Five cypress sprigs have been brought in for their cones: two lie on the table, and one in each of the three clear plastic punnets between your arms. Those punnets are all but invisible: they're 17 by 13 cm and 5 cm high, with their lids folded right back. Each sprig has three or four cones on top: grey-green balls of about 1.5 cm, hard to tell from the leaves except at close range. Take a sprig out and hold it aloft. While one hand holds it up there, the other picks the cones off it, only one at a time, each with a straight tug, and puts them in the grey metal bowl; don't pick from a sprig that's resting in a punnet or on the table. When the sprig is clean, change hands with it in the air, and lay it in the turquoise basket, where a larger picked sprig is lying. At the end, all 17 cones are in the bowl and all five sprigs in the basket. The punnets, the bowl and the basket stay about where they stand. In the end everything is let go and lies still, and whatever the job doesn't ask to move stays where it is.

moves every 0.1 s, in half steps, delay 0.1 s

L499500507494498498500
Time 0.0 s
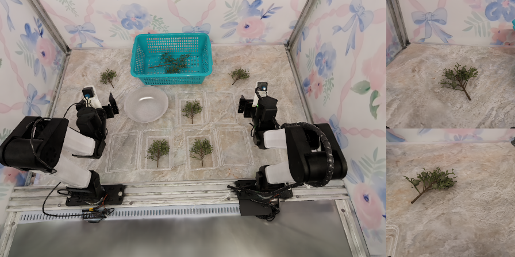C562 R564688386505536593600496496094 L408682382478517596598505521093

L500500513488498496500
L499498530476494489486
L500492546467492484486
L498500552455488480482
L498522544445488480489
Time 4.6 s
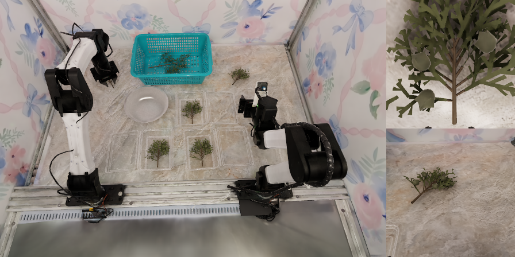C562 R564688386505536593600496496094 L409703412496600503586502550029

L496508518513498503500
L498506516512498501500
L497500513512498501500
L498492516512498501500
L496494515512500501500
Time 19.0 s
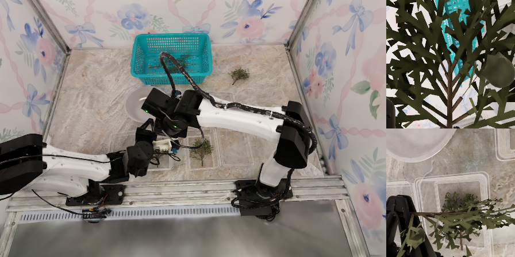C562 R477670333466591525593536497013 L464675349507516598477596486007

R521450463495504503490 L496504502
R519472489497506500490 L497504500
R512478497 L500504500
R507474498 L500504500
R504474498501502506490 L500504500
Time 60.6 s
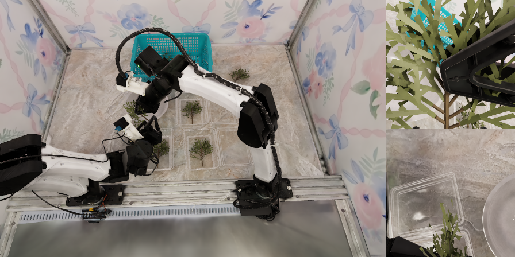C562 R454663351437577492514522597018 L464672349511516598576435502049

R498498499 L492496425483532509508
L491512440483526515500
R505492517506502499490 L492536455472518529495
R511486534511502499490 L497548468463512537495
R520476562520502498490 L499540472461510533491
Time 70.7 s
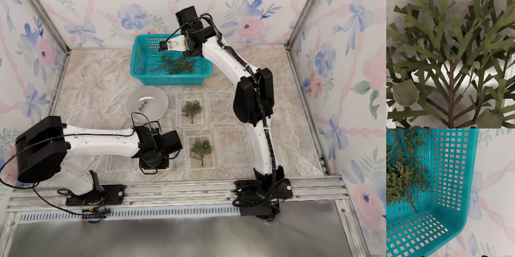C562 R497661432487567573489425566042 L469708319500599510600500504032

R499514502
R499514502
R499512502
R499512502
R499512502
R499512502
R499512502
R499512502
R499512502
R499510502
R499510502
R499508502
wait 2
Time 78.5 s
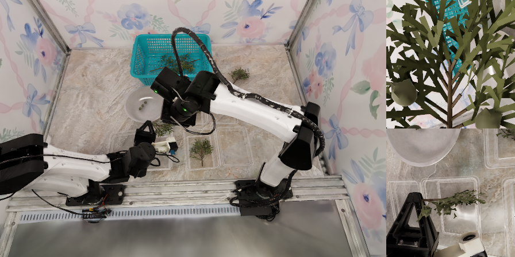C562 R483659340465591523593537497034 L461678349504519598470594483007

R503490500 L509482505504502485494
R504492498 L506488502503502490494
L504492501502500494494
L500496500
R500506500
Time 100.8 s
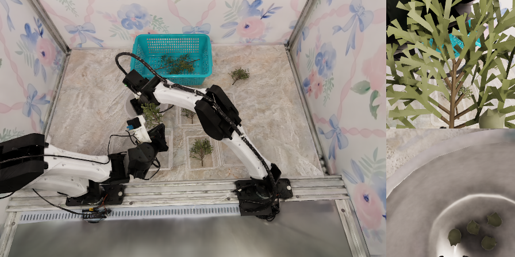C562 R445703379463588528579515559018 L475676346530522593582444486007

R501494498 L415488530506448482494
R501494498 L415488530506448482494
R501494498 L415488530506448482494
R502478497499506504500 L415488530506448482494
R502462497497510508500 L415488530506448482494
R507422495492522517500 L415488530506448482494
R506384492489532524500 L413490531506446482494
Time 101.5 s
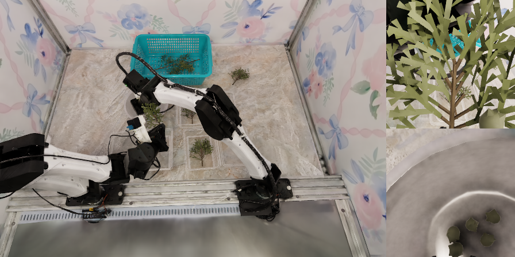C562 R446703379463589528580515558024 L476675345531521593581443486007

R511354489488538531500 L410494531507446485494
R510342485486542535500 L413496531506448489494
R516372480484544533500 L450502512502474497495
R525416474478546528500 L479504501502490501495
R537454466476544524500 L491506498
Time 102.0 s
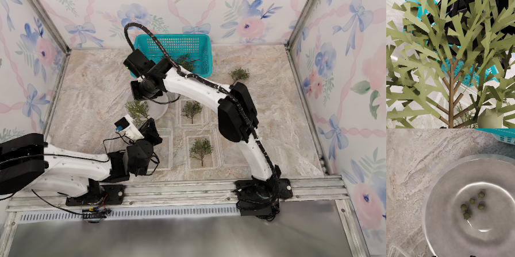C562 R451673376456584532587532537024 L464673350509516598576436504007

R544470461476542521500 L501506498498502506495
R533476467481536521500 L507504498498504506495
R531476471484532520500 L508502499499504504495
R533480467484532520500 L508500499
R538484464484532520500 L508500499
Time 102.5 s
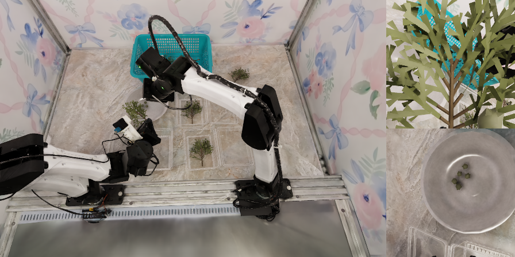C562 R464665367456584531590542512024 L463674350507517598577437505007

R537480463486532522500 L508500499
R535478462486532522500 L507500501
R531480463486532522500 L507500501
R525482456484534520500 L504498501
R521482448482536519500 L504498501
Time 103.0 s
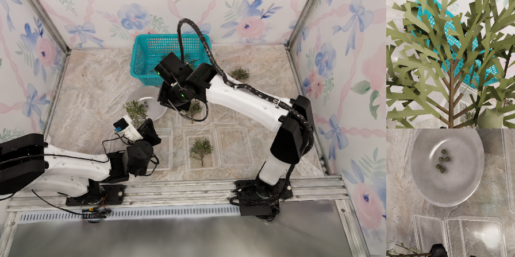C562 R478660357455584532586550490024 L463675350507517598578438505007

R510488452484530518500 L503496500
R492490445485532516500
R477492442485536516500
R470498454489530514500
R458518470490530513500
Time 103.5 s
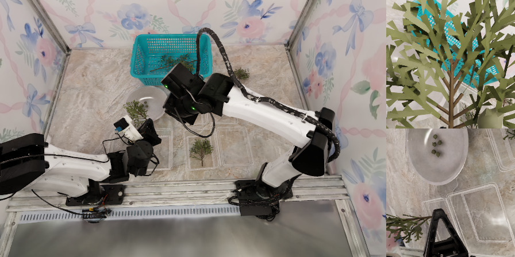C562 R482654343453582531578556471024 L463674350508517598578438504007

R449532488491530511500
R447534499495524509500
R443540511498516509500
R446546526501512506500
R447548532502508504500
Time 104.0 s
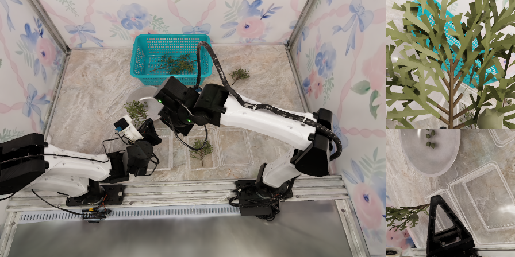C562 R479657339454582533571557458024 L463674350508517598578438504007

R449542529503506505500
R452536526503504505500
R455532525503504505500
R455532528503504505500
R458536528
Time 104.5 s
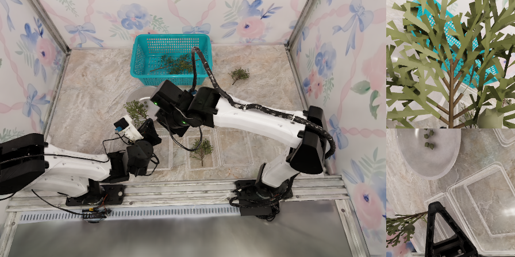C562 R476661340453582533571557458024 L464674350508517598578438504007

R462534526
R462532523
R462532523
R463530522
R466530521
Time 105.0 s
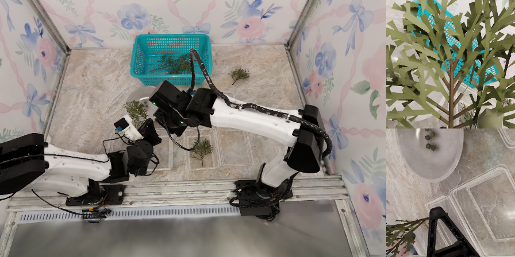C562 R474663341453582534570558457024 L464674350508517598578437504007

R468526518
R468526518
R469526517
R469524517
R473522515
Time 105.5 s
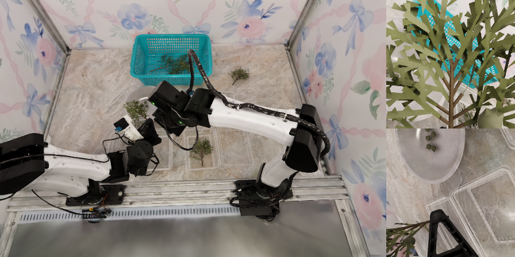C562 R473664342453582534570558457024 L463674350508517598578437504007

R481510511
R489498507
R493494505
R498498503
hold
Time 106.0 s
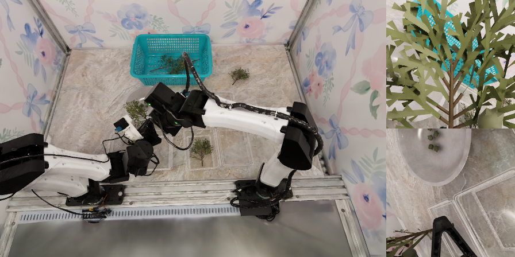C562 R470666344452581535569559458024 L463674350508517598578437505007

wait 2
R508490493
R516478490
R522466484
R528452481
R525446481
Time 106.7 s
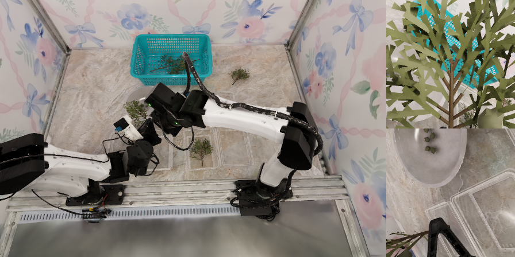C562 R471667343454582534570557456024 L463674350508517598578437505007

R520444485
R514458488
R511470489
R510474490
R507474491
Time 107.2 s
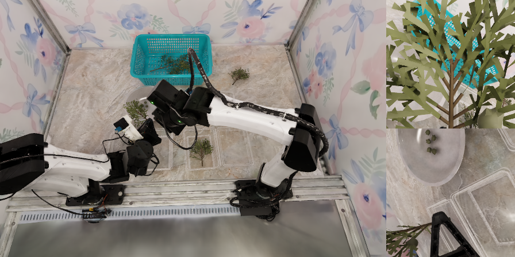C562 R474663343454582535569557456024 L463674350508517598578437505007

R507472491
R506472492
R503472492
R501480493
R499492494
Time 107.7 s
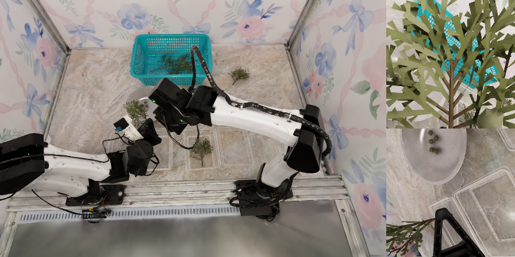C562 R475660342453581535568559457024 L463674350508517598578437505007

R500502497
R500506500
R500504500
hold
R499504502
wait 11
R494502501500496497500
R488502503500494497500
R483502505501490496500
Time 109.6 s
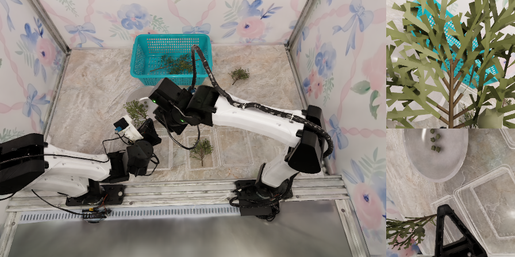C562 R474659342453581535569559457024 L463674350508517598578437505007

R479498504501488496500
R480496502501486496500
R480496502499486494500
R483500502501486493500
R485502503499486492500
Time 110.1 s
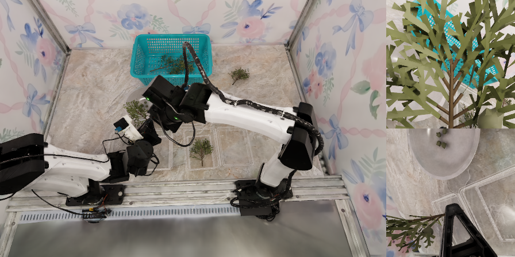C562 R470659343452581533572558462024 L463674350508517598578437505007

R488502503499486492500
R488500503499486492500
R488502503499486492500
R488504503499486492500
R488506503499488492500
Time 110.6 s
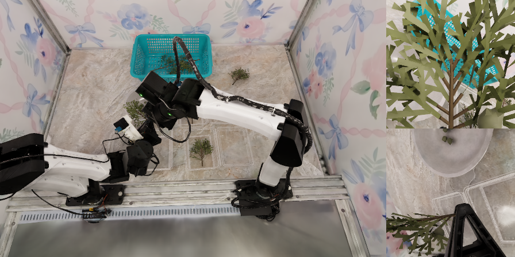C562 R466659344453582531576556468024 L463674350508517598578437505007

R488506503499488492500
R486506505498488493500
R483506505498486493500
R483512505498486493500
R483516505498488493500
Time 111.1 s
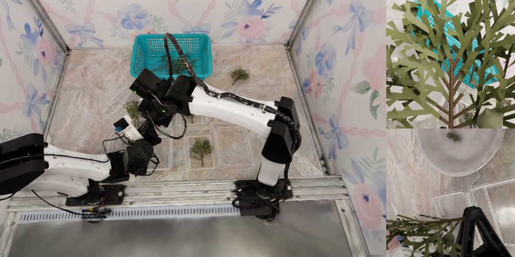C562 R462660345453584529580554473024 L463674350508517598578437505007

R490514503498490493500
R493514502498492496500
R496514502498494496500
R495516503
R495516503
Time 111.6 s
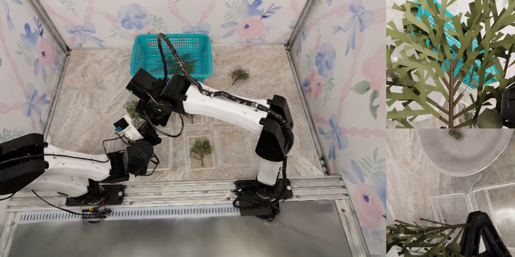C562 R460662345454585527582552476024 L463674350508517598578437505007

R493518505
R491518505
R493514505
R495514503
R498514503
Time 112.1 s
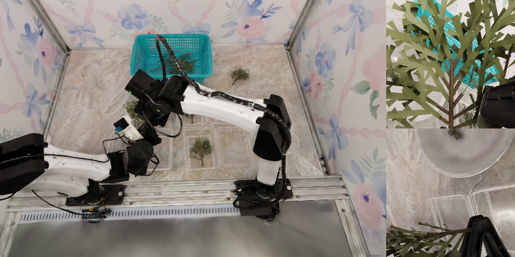C562 R460663346454585527582552477024 L463674350508517598578437505007

R499514502
R499514502
R499514502
R500514500
R500510500
R501504498
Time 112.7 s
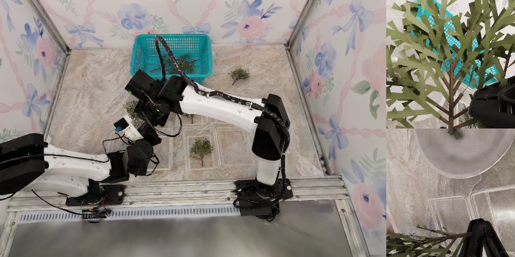C562 R459665346455585526583551477024 L463674350508517598578437505007

hold
hold
hold
R500500500500502500477
R502500501500500500477
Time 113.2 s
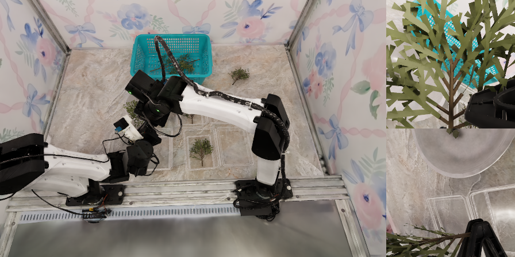C562 R459665346454585525583551477018 L463674350508517598578437504007

R507486478498502499489
R510472457498500499489
R518448425498502499489
R524424394
R525410380
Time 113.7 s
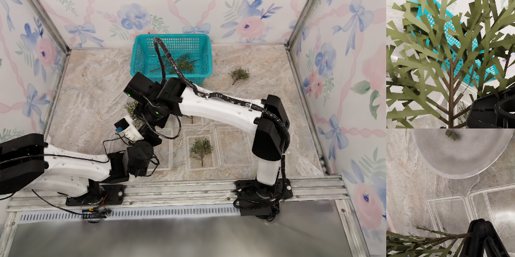C562 R460665345457586529583550476013 L464674349509517598578437503007

R526400373493494505490 L492504507
R533424412493500502490 L493502505
R530452452496506499490
R531472509502502497490
R529480548508494496490
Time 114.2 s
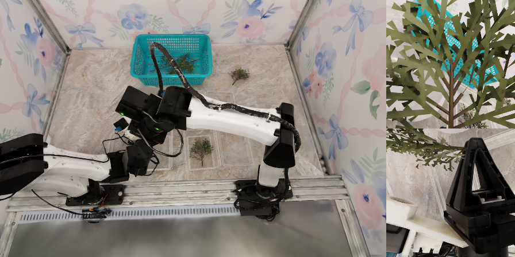C562 R461654326455586523584549478013 L464674350508516598578437504007

R528482575514486495490
R526486587515480494490
R520490582515474494490 L501504498
R506490553511474496490 L501504498
R498498554512472497490
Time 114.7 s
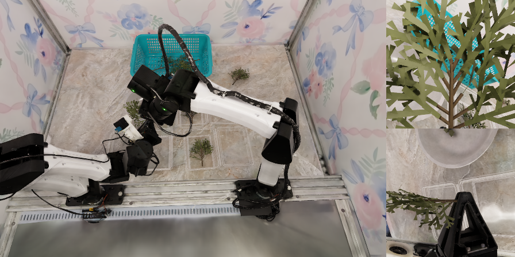C562 R467655342458587526587546485013 L464674350508516598577437504007

R492502559512472497490
R489504573515470497490
R488496564514476498490
R480498561516474500490
R473500563517472501490
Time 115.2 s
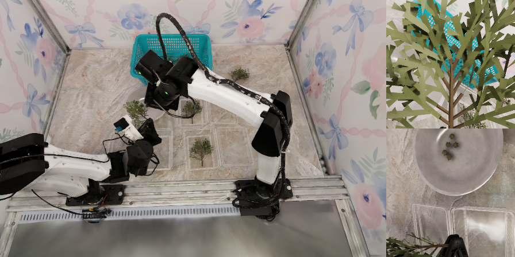C562 R468659355460588526591541499013 L464674350508516598578437504007

R468506574518470499490
R473504563514476501490
R468510561517476501490
R460512558519474502490
R451514569520472503490
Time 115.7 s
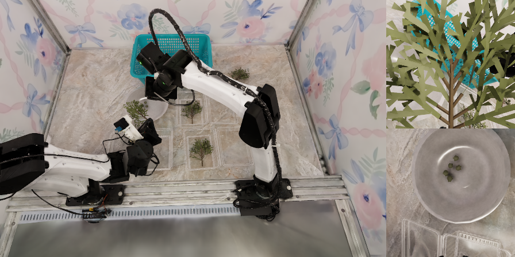C562 R465665367460588526592537514013 L464674350508516598578437504007

R458510556518478504490
R462520552517478501490
R462526549518476499490
R454534555520472500490
R463528547517478501490
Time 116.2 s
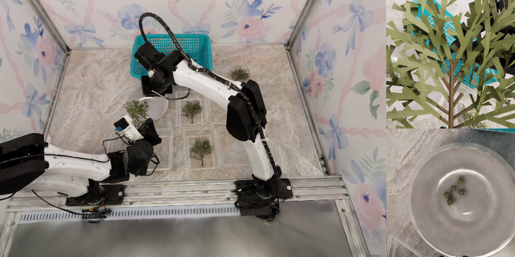C562 R460673378460587528590532530013 L464674350508516598578437504007

R466536540514478498490
R467540533515478497490
R461550533518474496490
R470538525514480498490
R474540520512482497490
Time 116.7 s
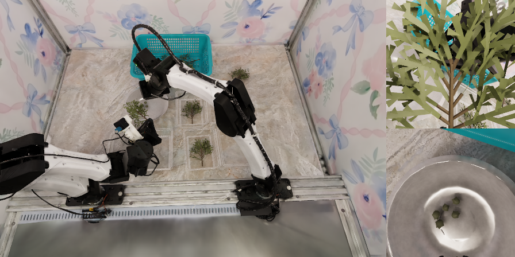C562 R456686384461588527587525543013 L464674350508516598578437504007

R476536517511484499490
R478540516510484497490
R483540512508486496490
R487538507507488495490
R487530507507490498490
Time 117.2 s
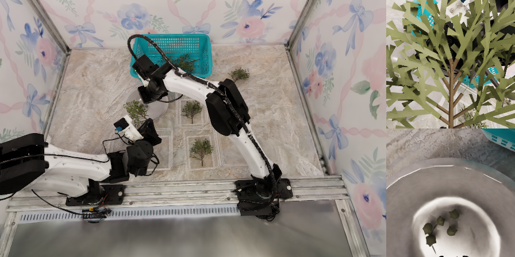C562 R453695386462588527582520553013 L464674350508516598578437504007

R487524507507492498490
R488524506507494498490
R491524505505494497490
R492520504504496498490
R490520503504496498490
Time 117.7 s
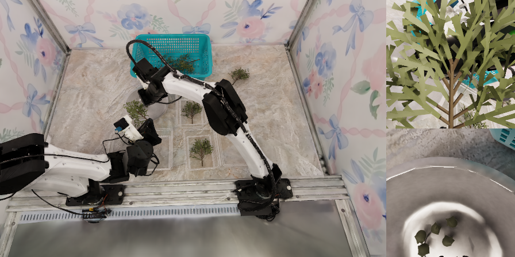C562 R453699387462588527580517557013 L464674350508516598578437504007

R490520503
R492520501504496498490
R493516499
R493510499
R493506499
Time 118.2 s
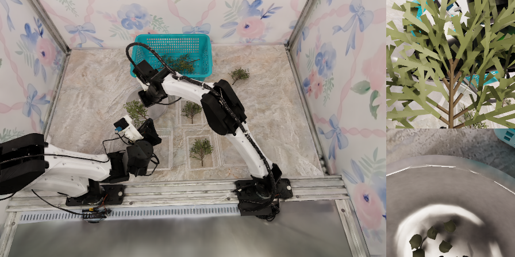C562 R452701387462588528580516558013 L464674350508516598578437504007

R493506499
R493506499
R494506501
R497504500
hold
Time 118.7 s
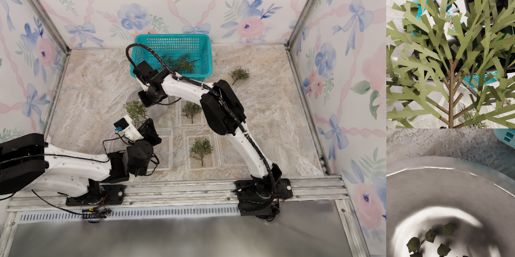C562 R452702388462588528580515558013 L464674350508516598578437504007

R496496499
R496496499
R496496499
R496496499
R496496499
R497496500
R497496500
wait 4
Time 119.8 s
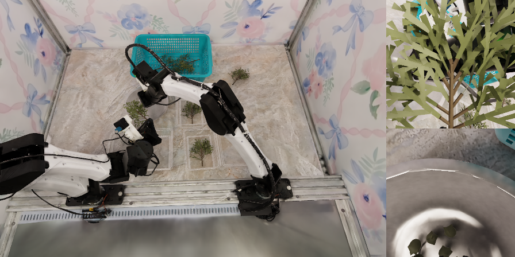C562 R452702388462588529580515559013 L464674350508516598578437504007

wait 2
R501500498498500499514
R501500498498500499513
R503500500498500499510
R504502498
R504504498
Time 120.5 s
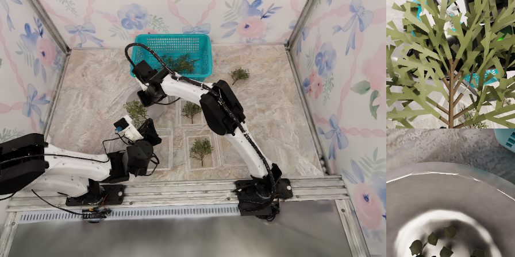C562 R451702388462588529580515559024 L464674350508516598578437504007

R501504498
R502484497500496503500
R504466498503490505500
R508422493509478512505
R512380491511468519505
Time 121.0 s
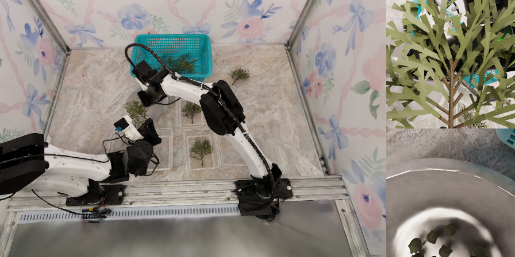C562 R452702387462588528578514560025 L464674350508516598578437504007

R513334487516460525506
R507346498516470525500
R513344493516466525500
R519358469511460521507
R528354451508452519507
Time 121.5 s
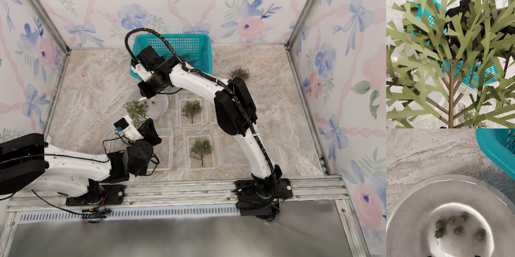C562 R453681385448582523562518576034 L464674350508516598578437504007

R538342428508450519510
R528368441506462518507
R531374428505460517500
R535402423501462511508
R542414414499464507508
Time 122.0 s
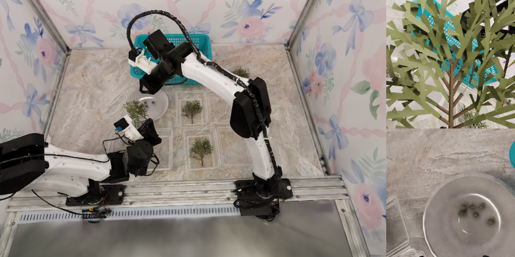C562 R457664376439578512543519588045 L464674350508516598578437504007

R545414411499466507505
R544418402499466507507
R543430399498464506507
R536446406495468503500
R509484418495472503500
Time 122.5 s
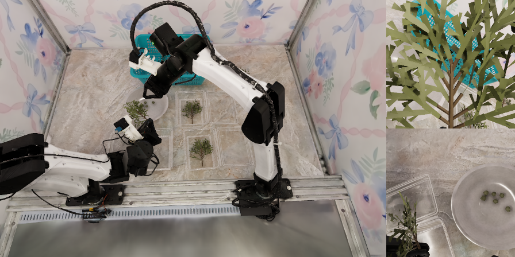C562 R464652363437577501526520595057 L464674350508516598578437504007

R485514432495476503500
R483516451496484505500
R473514473501490508500
R466514491501494511500
R468514495501496511500
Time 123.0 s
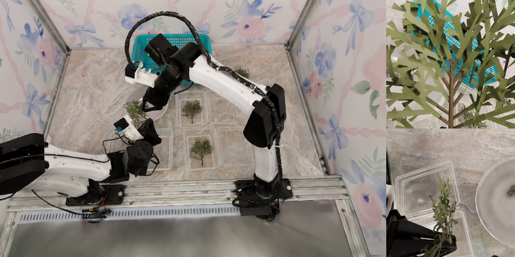C562 R462656353439579492516522596057 L464674350508516598578437504007

R467520497501498508500
R470524497498498506500
R473524499
R480520500
R484516498
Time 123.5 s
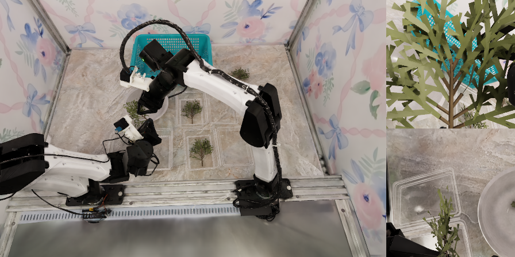C562 R457660353438578492514521597057 L464674350508516598578437504007

R485512496
R482514496
R484516498
R487516497
R490514497
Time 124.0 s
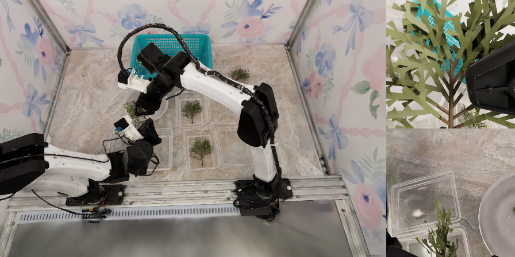C562 R455663353437577492513522597057 L464674350508516598578437504007

R492508497
R494506498
R497506498
R497506498
R497506498
R498506499
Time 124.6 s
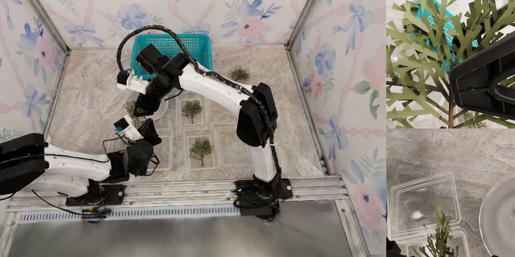C562 R454663353437577492513522597057 L464674350508517598578437504007

R498504499
R498500499
R498496499
R500496497
R500496497
